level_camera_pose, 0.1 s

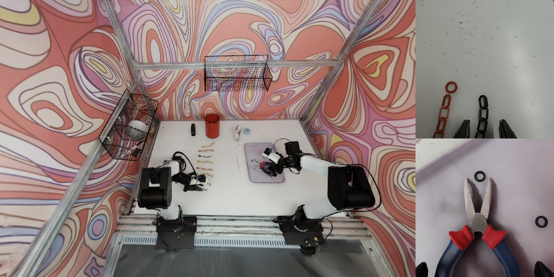R 333 840 460, -46 82 34, 59 -1 81, 91. L -71 849 334, 70 71 -11, -16 0 -99, 27. Camera 880, -3 78 63, 100 4 0
R583710365454582534559499581091 L482712334570571489484500401027

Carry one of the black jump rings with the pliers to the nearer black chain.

R583713365453582533557500582092
